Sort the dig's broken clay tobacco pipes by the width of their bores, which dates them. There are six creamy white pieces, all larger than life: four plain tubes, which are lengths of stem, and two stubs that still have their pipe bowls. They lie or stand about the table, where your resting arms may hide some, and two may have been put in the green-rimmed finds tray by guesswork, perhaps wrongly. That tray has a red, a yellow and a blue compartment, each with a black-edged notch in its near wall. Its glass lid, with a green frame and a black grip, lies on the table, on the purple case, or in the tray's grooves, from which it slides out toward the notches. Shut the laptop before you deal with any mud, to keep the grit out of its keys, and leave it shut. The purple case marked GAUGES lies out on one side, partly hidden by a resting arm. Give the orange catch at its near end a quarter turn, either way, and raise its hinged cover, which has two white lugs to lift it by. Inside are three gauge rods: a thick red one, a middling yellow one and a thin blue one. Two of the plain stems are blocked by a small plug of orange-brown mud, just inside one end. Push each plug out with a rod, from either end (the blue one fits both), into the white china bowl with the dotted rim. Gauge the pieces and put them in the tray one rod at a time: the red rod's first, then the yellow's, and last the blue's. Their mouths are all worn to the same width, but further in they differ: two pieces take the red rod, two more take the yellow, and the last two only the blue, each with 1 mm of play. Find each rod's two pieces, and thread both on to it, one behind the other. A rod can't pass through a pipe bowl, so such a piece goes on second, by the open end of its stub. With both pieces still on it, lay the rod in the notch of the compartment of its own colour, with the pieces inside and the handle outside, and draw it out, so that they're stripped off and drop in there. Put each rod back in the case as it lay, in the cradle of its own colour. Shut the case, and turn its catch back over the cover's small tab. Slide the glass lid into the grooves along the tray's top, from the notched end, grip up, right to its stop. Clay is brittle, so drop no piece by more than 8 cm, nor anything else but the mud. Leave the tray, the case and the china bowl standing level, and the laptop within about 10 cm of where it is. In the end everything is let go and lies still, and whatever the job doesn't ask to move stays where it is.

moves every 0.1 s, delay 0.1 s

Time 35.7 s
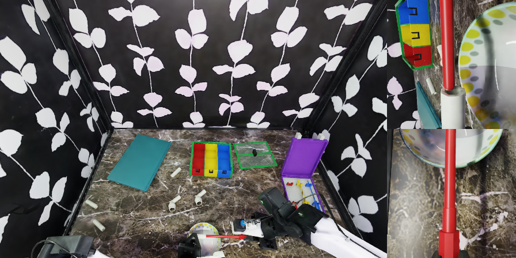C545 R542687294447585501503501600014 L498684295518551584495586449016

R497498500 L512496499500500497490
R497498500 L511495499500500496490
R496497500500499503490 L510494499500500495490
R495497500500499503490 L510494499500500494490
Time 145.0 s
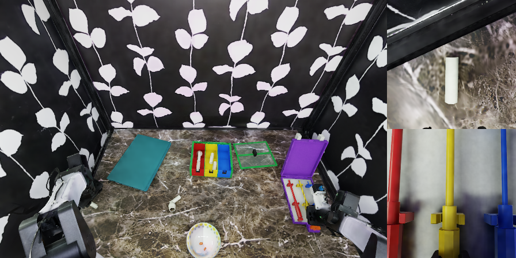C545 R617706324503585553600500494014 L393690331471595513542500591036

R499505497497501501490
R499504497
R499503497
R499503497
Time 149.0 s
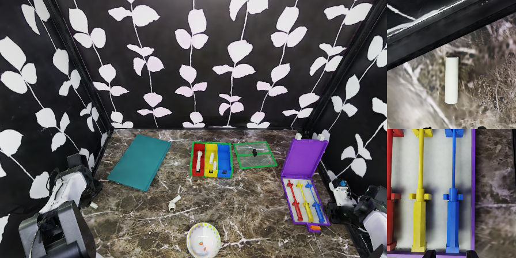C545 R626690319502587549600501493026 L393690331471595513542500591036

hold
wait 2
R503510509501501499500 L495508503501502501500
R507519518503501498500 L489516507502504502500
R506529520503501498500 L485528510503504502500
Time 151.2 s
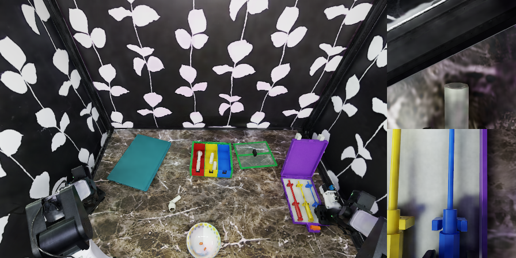C545 R627707324502586551600501494026 L388708332471595514545500590036

L499498502
L499498502
hold
hold
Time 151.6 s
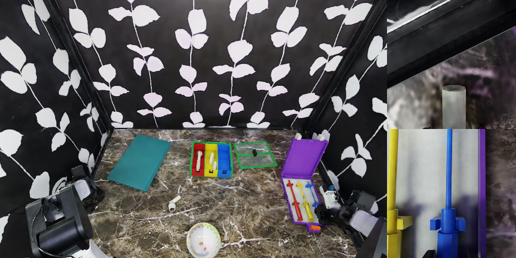C545 R627707324503586551600501493026 L388708332471595515545500589036

hold
hold
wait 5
R500500500500500500474 L501501499500500500464
R500500500500500500474 L501501499500500500464
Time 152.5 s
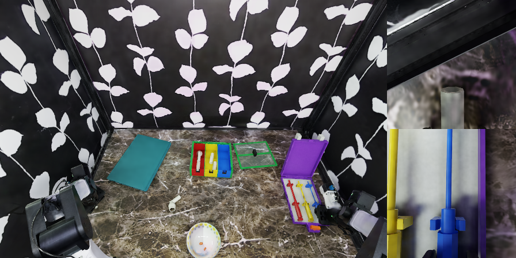C545 R627707324503586551600501493020 L388707333471594515545499589025

R500500500500500500487 L501501499500500500485
R500500500500500500487 L501501499500500500485
R500500500500500500487 L501501499500500500485
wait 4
R499496499499500501490 L503491498499502499490
R498492497 L504481497498503498490
R497480497498499501490 L516473496498513497490
R497469499499498501490 L527466498500523496490
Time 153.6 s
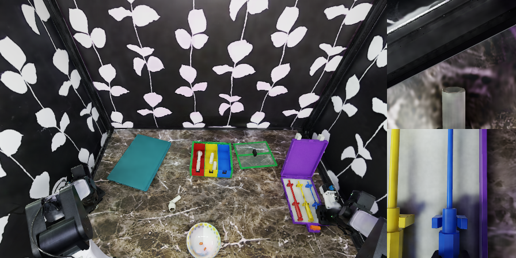C545 R627706324503586550600501493014 L389707332472595514546500589015

R485464501502489499490 L541465497502535494490
R474464503505481496490 L555472493501543492490
R457471504509471494490 L564482485498547491490
R446476505511465494490 L567487482496548490490
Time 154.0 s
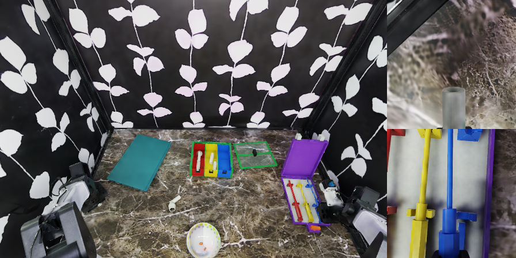C545 R622697324500585552600498503014 L399697331482595524571496570015

R440483503512463494490 L566486482497548490490
R438488500511462495490 L565484482498548490490
R439487501511462495490 L566483480498548490490
R440485502512462494490 L566483479498547490490
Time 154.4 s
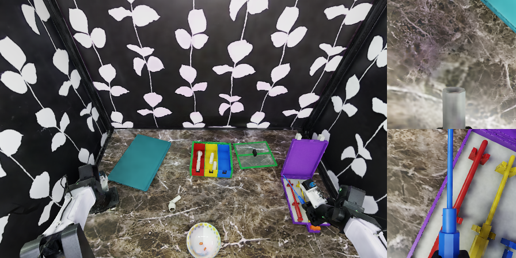C545 R605692325486580558592489538014 L418692327501597526595491531016

R440485503512462494490 L565484478498547489490
R440485502512463494490 L564483479498546489490
R441486502512463494490 L563481480499546489490
R441485502513463494490 L562477483500546489490
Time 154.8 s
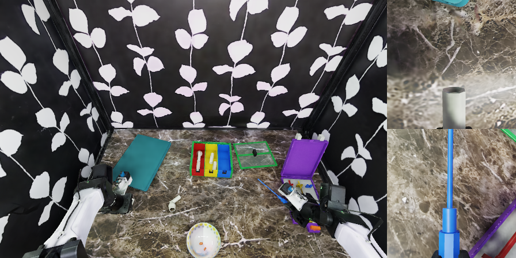C545 R586689325469577556569478568014 L436690321520596517597482485016

R442483503514463494490 L561474484501545489490
R442481505515462495490 L560474484501545488490
R442479507516462495490 L560476482499545488490
R441475511517462496490 L560478481498545488490
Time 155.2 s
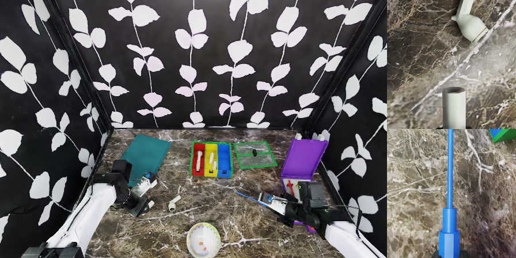C545 R567689323454576546536469588014 L454684318533594505578476442016

R440473512518462496490 L559479481497543489490
R440473512517463497490 L558478481497542489490
R442475510514470498490 L552480485497534490490
R445477509512476499490 L547483488496526492490
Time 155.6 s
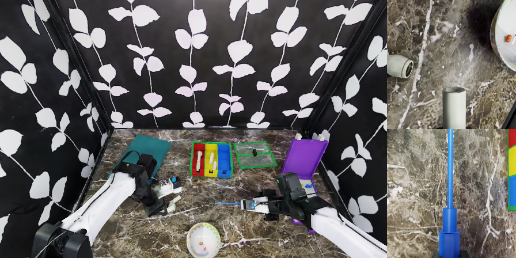C545 R549685324443575533498458591014 L473680314538591487542470414016

R452480504509484502490 L538488492496515494490
R460483502507491502490 L532491496496508496490
R475486504505496503490 L520492497497503497490
R486487509504500503490 L512492499497500497490
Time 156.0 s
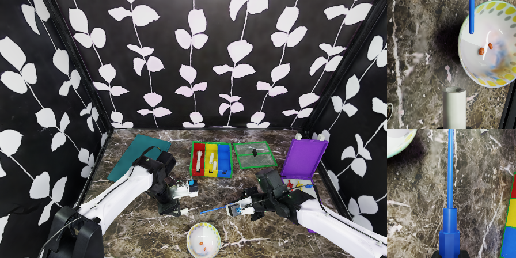C545 R535683321438574525480454587014 L484679313537590478524468408016

R493487513504502503490 L507491499498499497490
R495487513504502503490 L506491499498499497490
R495487513504501503490 L505492499498499497490
R495487512504501503490 L505492499498499497490
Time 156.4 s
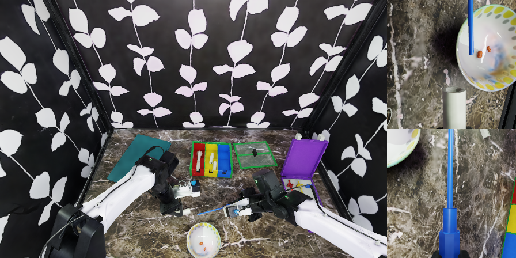C545 R533683321438574525480454586014 L485678313537590478523468408016

R495488510504501503490 L504493498498499497490
R497493506502501502490 L503496497498499498490
R499497502 L501498496
L500499497
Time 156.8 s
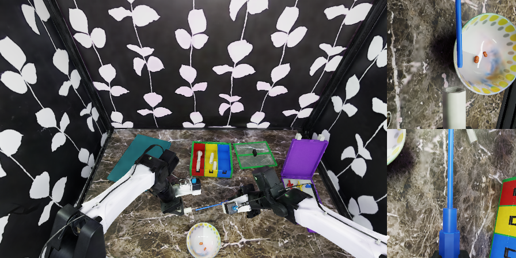C545 R532680324436572528481451585014 L486677313540589477523466409016

hold
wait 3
L503501501
L506501502500500501490
L508501503
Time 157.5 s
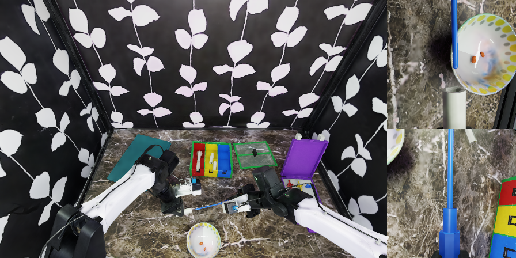C545 R532680324436572528482451585014 L487677312540588476524465409016

L509502505
L506502505
L503502505
L502501506
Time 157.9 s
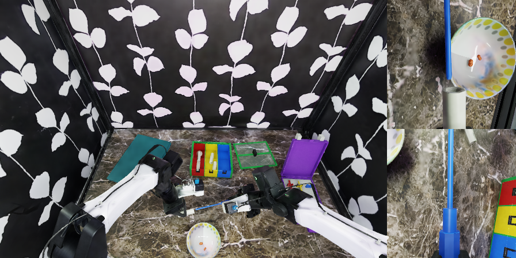C545 R532680324436572528482451585014 L489677312540588475524464410016

L502501506
L502501506
L502502506
L501502505
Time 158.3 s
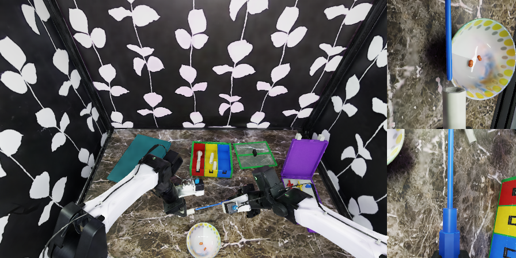C545 R532680324436572528482451585014 L489677312540588475524464410016

L501502504
L500501503
L500500502
hold
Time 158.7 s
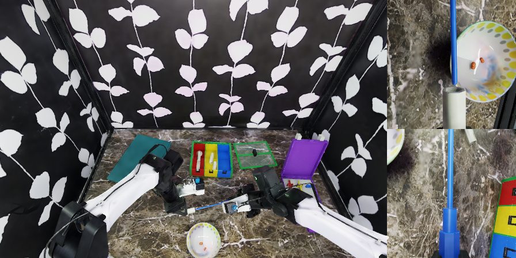C545 R532680324436572528482451585014 L489677313540588476524465410016

hold
hold
hold
hold
L500500500
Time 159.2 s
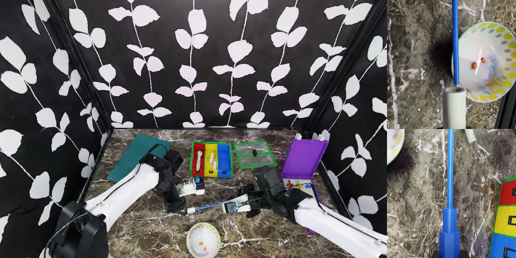C545 R532680324436572528482451585014 L489677313540589477524465409016

L503500501
L506500502
L509500503
L509500503
L509500503
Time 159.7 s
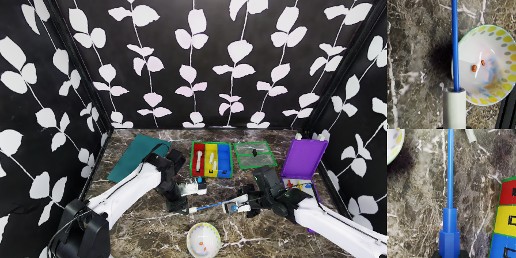C545 R532680324436572528482451585014 L491677313539589476523465409016

L509499503
L507499503
L504500502
L501500502
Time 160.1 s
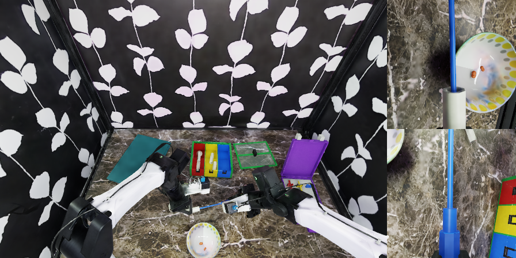C545 R532680324436572528482451585014 L494677314539589476523465409016

hold
hold
L506500503500499500507
L512500504
L518500506
